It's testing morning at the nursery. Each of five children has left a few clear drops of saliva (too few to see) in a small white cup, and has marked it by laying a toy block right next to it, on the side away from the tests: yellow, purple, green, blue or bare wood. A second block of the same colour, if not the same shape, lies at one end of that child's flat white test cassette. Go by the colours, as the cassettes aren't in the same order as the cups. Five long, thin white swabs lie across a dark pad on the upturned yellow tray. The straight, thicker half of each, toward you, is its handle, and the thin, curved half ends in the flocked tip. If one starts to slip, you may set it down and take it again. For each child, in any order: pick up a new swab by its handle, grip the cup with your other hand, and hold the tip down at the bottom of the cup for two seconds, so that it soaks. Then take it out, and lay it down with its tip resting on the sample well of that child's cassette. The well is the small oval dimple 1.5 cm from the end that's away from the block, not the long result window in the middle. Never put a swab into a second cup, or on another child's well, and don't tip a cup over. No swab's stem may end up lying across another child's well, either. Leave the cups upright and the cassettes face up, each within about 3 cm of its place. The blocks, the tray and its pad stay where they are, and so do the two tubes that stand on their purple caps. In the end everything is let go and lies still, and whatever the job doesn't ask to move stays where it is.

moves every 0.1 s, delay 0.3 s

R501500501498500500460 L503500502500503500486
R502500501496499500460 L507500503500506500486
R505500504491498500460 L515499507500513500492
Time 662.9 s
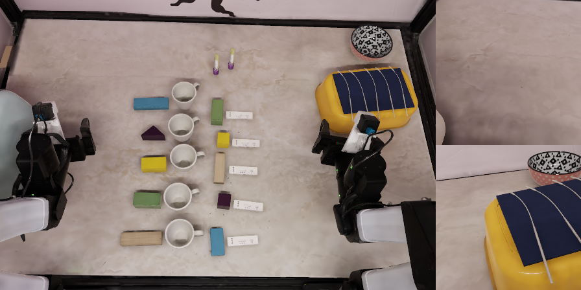C566 R579688347514524596599502485085 L421694346492543590599498510085

R507496507488497499476 L523498511500520501500
R509496508484496499486 L528496516500525501500
R507504505479494499500 L531493518501528501500
R506512502475493499500 L534494517500530501500
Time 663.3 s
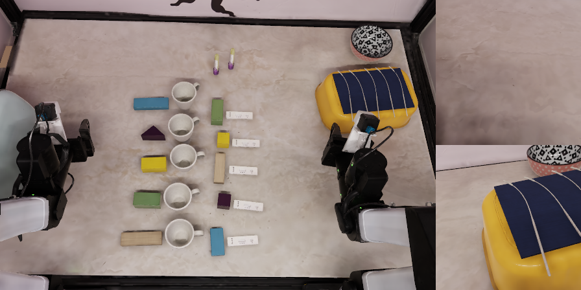C566 R580688348514529595599502485031 L423695346498544590600497504071

R506516499473492499500 L535496515500532501500
R505515498473492499500 L536498513499532501500
R505512497474492499500 L536498512499532501500
R504511498476493499500 L536498510499532501500
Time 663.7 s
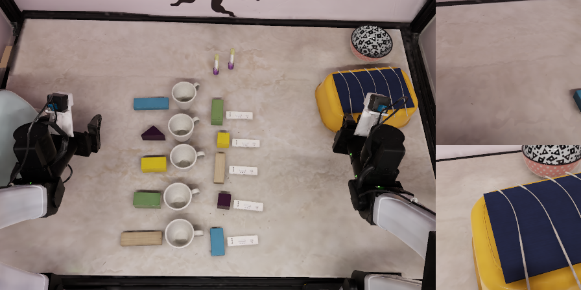C566 R584686352511542590599500487023 L431693351519543588598498480071

R503514497478493499500 L535498509499532501500
R501519497482495500500 L534501508499532500500
R500519497486496500500 L534503507498533500500
R499516500492497500500 L534505506498533500500
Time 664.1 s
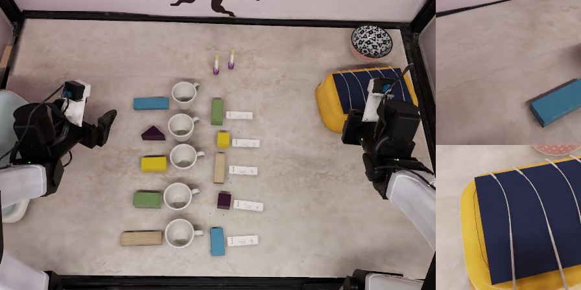C566 R587686354508559580600497492023 L440692355543544579588499453071

R500511504496497500500 L535505504498533500500
R500507507 L536506502498533500500
R501504509 L536507501497533499500
R501502510 L537507499497533499500
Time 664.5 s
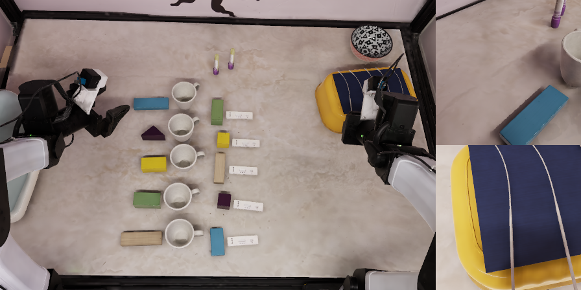C566 R587692353506570571600496496023 L448692361563545564571500430071

R501499512503499500500 L538507497496533498500
R501497511503499500500 L536507495495532498500
R501496510503499500500 L532507492495530498500
R501495509503499500500 L526507488494525497500
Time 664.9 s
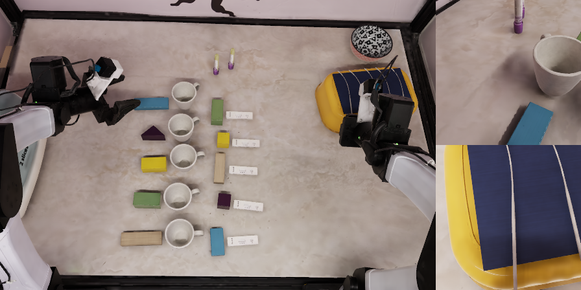C566 R586696353505572569600496496023 L455693366577546544549502413071

R501494509503499500500 L522507485494521497500
R501494508503499500500 L519505485493518496500
R501494508 L517503487494515496500
R501493508 L516501488494514496500
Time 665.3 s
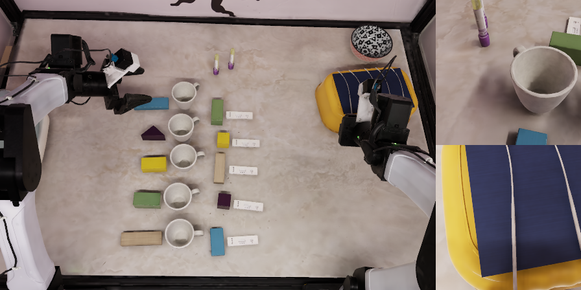C566 R587697354505572569600496496023 L463695370585548521523503403071

R501494507 L514500487494512496500
R501495506 L514500489494512496500
R500497504 L514500489494511496500
R500499502 L512500489494509495500
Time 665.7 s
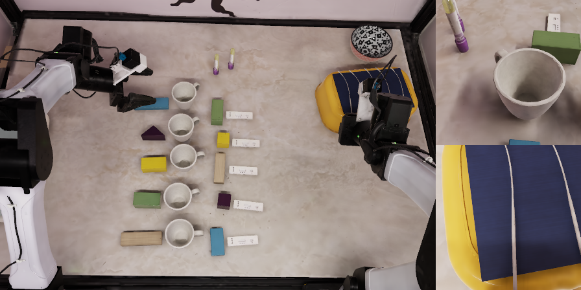C566 R587697355505571570600496497023 L466696370586549512512503401071

L510500487493506495500
L507498487493504495500
L506497489494503495500
L506496492495503495500
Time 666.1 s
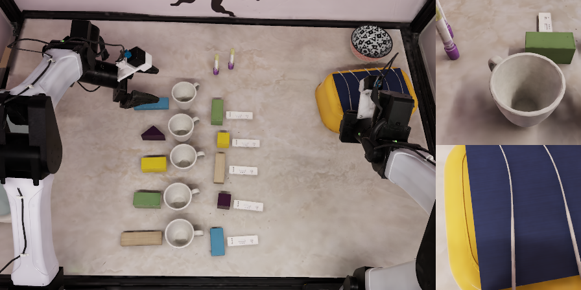C566 R587696356504570571600497497023 L468697371586550505504503400071

L506497493496502495500
L505498494496502495500
L504499495497501497500
L502500496498501498500
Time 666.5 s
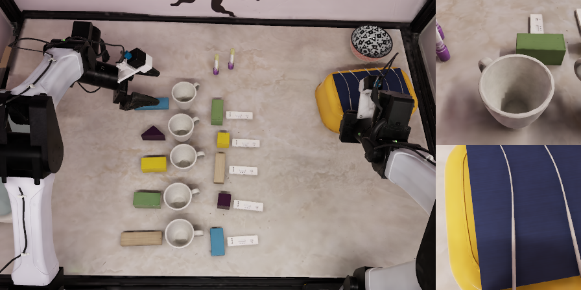C566 R587696356504570571600497497023 L468696369587549502502501400071

L501500499
hold
hold
hold
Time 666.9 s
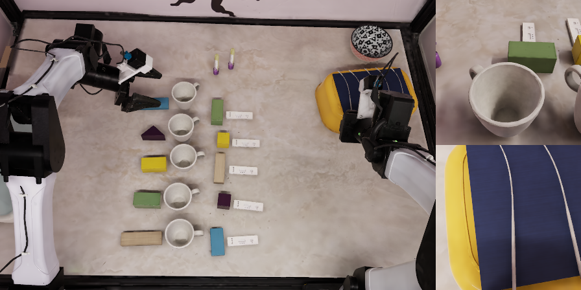C566 R587696356504570571600497497023 L470696368589546499500497400071

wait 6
R501501500
R502502500
R502503500
R501502500500500500477
R500501500500499500477
R499501500500499500493
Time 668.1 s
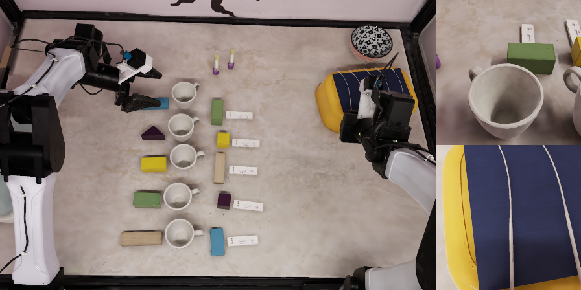C566 R587696356505570571600497497023 L470696368589546499500497400071

hold
hold
hold
R499495500 L501501500
